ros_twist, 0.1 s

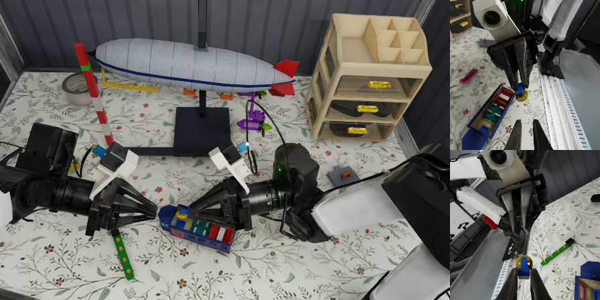R 172 16 160, -19 98 -5, 82 13 -56, 11. L 164 95 175, -8 -95 -29, -96 0 27, 11. Camera -122 2 696, 63 -6 -78, -4 -100 5

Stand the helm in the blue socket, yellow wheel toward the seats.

right_twist: {linear: {x: -0.014, y: 0.003, z: 0.034}, angular: {x: -0.05, y: 0.69, z: 0.07}}
right_gripper: {position: 0.000}
left_twist: {linear: {x: -0.022, y: 0.006, z: 0.032}, angular: {x: -0.21, y: -0.70, z: -0.03}}
left_gripper: {position: 0.010}
